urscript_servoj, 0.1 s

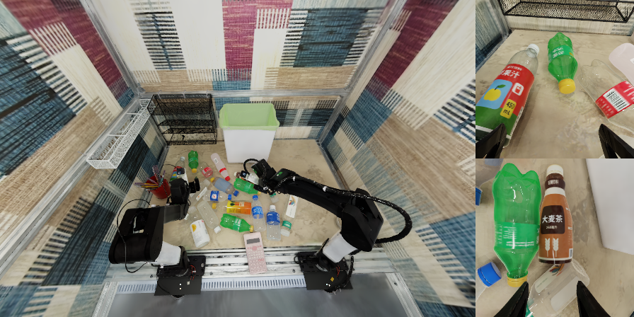R joints 42 98 72 -33 15 -34, 346 -58 114, 52 13 -84, 82 -36 45, 49. L joints 3 89 24 40 -5 -2, 389 334 75, 89 12 -44, 13 -99 -1, 93. Camera -44 56 795, 62 -1 -78, -3 -100 -1
servoj([0.7318, 1.7084, 1.2499, -0.5763, 0.2616, -0.5922]) # right
rq_move(120) # right
servoj([0.0466, 1.5502, 0.4137, 0.6913, -0.0790, -0.0406]) # left
rq_move(0) # left

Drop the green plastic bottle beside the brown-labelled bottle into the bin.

servoj([0.7426, 1.6535, 1.2170, -0.6216, 0.2037, -0.5278]) # right
rq_move(119) # right
